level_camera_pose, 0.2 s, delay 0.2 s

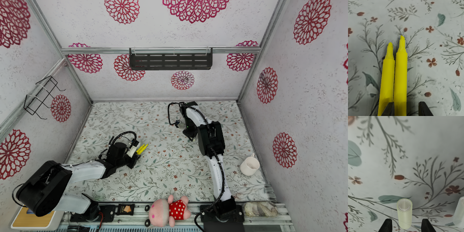R 108 846 532, 17 98 -13, 57 1 82, 32. L -226 848 414, 41 70 58, 82 0 -58, 26. Camera 875, -1 77 64, 100 1 0
R527712383517598487557501582032 L443712353541570558582500442026

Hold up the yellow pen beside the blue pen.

R526714383517598488557500582032 L443715353543570558581500441026
